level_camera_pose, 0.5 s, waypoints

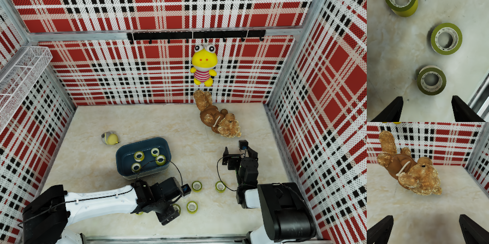R 224 791 486, 3 24 97, 100 -4 -2, 86. L -65 849 258, 26 95 16, 47 1 -88, 64. Camera 904, -1 78 63, 100 1 0
R556698372503524597600496498086 L484712314526595516547501412064

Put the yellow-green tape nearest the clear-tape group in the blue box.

L487712315530594515545500410064
